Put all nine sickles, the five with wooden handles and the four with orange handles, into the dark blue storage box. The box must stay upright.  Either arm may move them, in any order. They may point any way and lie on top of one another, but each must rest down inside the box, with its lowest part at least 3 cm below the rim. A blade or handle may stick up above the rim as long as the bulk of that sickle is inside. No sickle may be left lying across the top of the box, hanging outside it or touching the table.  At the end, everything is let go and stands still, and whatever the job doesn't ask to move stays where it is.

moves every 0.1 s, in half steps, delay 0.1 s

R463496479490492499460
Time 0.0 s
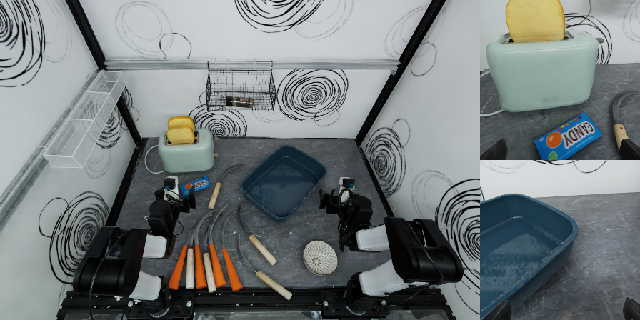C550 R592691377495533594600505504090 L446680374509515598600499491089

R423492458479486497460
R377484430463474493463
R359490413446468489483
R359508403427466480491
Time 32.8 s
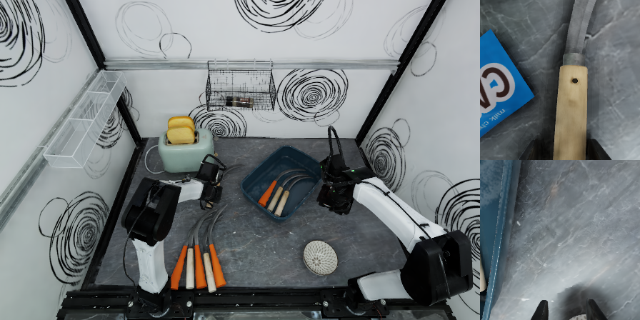C550 R580681354513596524588501452031 L472714386508588546598501481039

L500536474488504502500
L500536474488504502500
L498536474488504502500
L498536474488504502500
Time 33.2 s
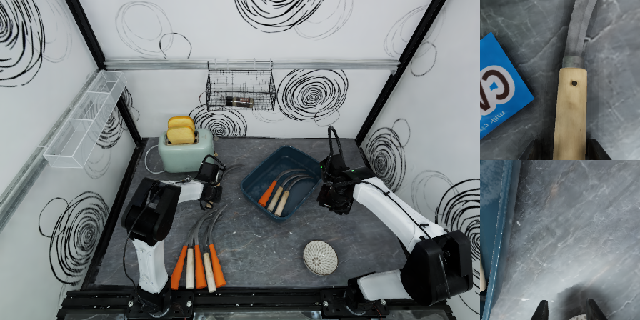C550 R580681354513596524588501452031 L472714386509588547598501481039

L498536474486504502500
L500536472486504502500
L500532474486504502483
L501530478486504502483
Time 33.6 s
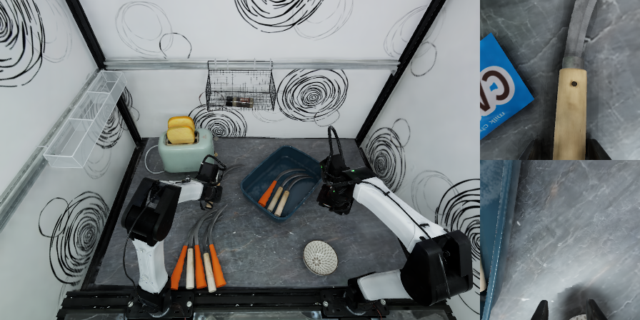C550 R580681354513596524588501452031 L472714386509588547598500481035

L501526480486504502468
L504524483488504502477
L510488484488504502479
L514452484488504502479
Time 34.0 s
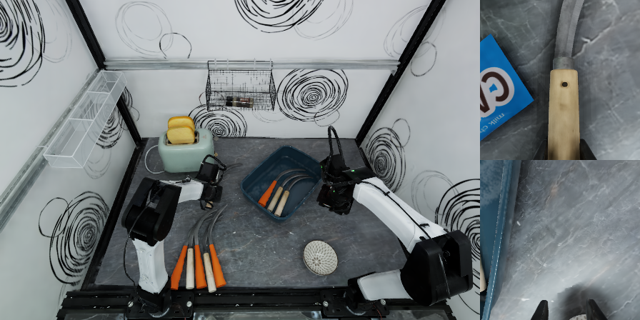C550 R580681354513596524588501452031 L472714386509588547598501481021

L526398486490508501479
L539350489494512501490
L583336502500520498490
L620342520507526495490
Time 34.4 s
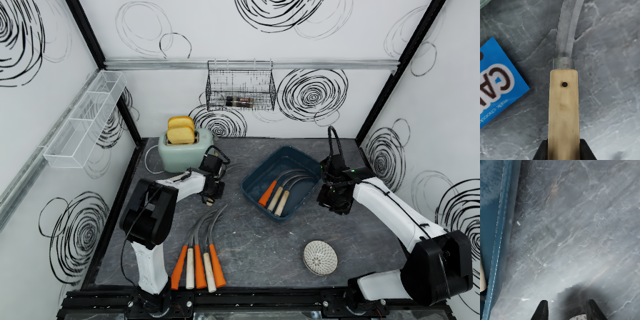C550 R580681354513596524588501452031 L476704385508591540597502477021

L655396523507532495490
L668452519502536498490
L670502519498536500490
L671516523498534500490
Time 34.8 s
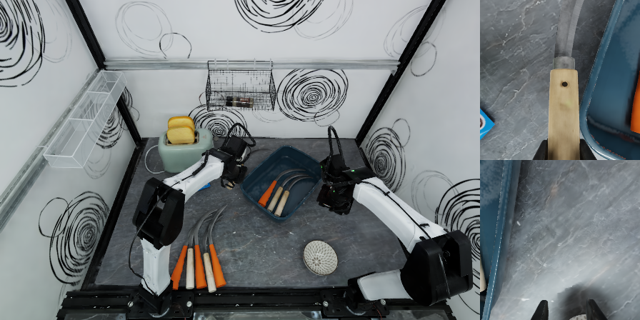C550 R580681354513596524588501452031 L504688390517589542591502459021

L647546526503532495490
L625574527507530491490
L575596518507520491490
L549596521509512489490
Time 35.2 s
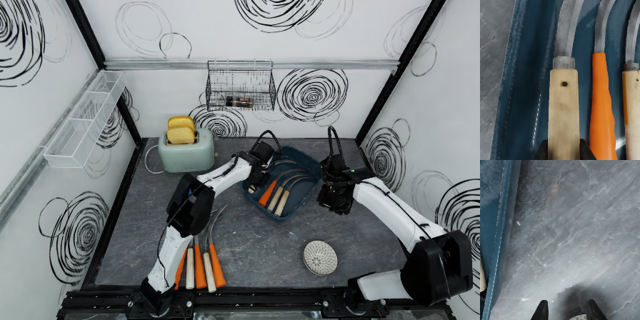C550 R580681354513596524588501452031 L522699391520591537585503447021

L539564517510506486490
L544536514512506484490
L542526508510504486490
L535526501507504489490
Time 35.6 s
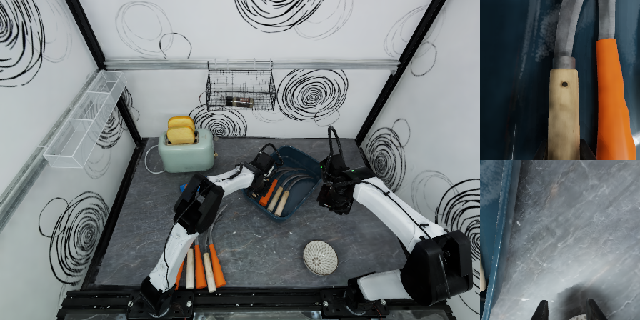C550 R580681354513596524588501452031 L524712392523590538583502445021

L532526498505504491490
L528528496503504494490
L519534493501502496505
L513544490
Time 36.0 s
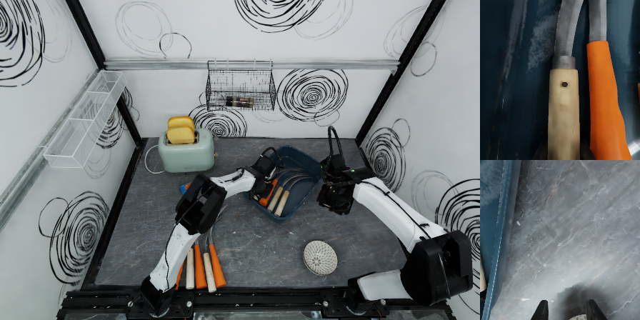C550 R580681354513596524588501452031 L526714392524588540583503444021

L508556485
L501568478
L498568474494502499500
L498566474490502501500
